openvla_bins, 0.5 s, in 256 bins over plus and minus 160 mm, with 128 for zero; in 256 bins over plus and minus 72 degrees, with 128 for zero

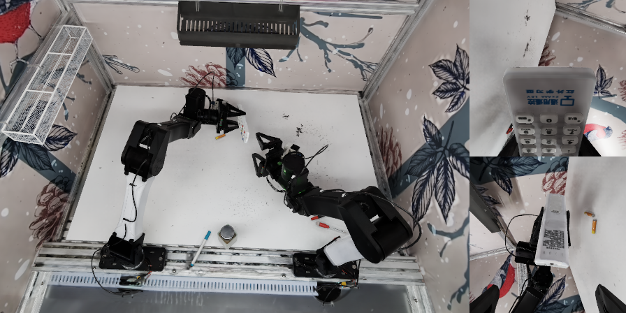R 75 -33 909, -53 -65 54, -8 68 73, 91. L 23 -139 1021, 98 4 20, 17 -73 -66, 49. Camera 945, 2 -49 -87

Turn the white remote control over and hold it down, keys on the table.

128 128 128 128 128 128 255 128 130 133 126 127 127 83
